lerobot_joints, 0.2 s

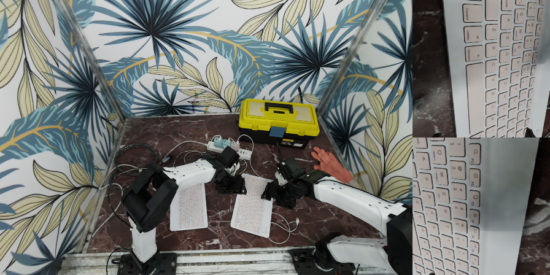R joints 25 74 38 -37 -14 44, 205 -164 51, 13 34 -93, -28 -89 -36, 62. L joints -45 106 69 -30 23 -33, 241 -37 59, -6 -52 -85, -29 -81 51, 62. Camera -91 76 832, 63 1 -78, -2 -100 -3
{"right_j1.pos": 24.8, "right_j2.pos": 73.6, "right_j3.pos": 37.5, "right_j4.pos": -37.4, "right_j5.pos": -14.3, "right_j6.pos": 44.4, "right_grip.pos": 68, "left_j1.pos": -45.4, "left_j2.pos": 106.4, "left_j3.pos": 69.2, "left_j4.pos": -30.0, "left_j5.pos": 23.0, "left_j6.pos": -32.8, "left_grip.pos": 67}

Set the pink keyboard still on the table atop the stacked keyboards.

{"right_j1.pos": 24.0, "right_j2.pos": 70.0, "right_j3.pos": 36.2, "right_j4.pos": -37.9, "right_j5.pos": -18.8, "right_j6.pos": 43.7, "right_grip.pos": 69, "left_j1.pos": -45.4, "left_j2.pos": 108.9, "left_j3.pos": 73.1, "left_j4.pos": -35.6, "left_j5.pos": 25.9, "left_j6.pos": -32.3, "left_grip.pos": 68}
